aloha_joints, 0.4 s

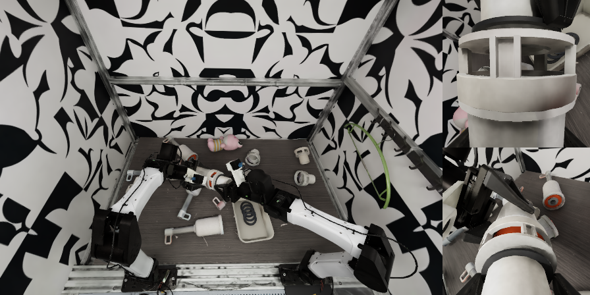R joints 47 77 57 -5 -7 17, 283 23 244, 53 73 -43, 68 -67 -31, 63. L joints -11 92 74 -42 54 99, 335 99 211, 13 -85 -52, -77 25 -59, 71. Camera -91 66 900, 65 -5 -76, -3 -100 4
[-0.195, 1.611, 1.296, -0.728, 0.941, 1.734, 0.81, 0.817, 1.352, 0.989, -0.081, -0.130, 0.294, 0.73]

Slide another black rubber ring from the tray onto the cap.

[-0.191, 1.610, 1.299, -0.723, 0.916, 1.727, 0.65, 0.823, 1.385, 1.002, -0.051, -0.122, 0.307, 0.61]
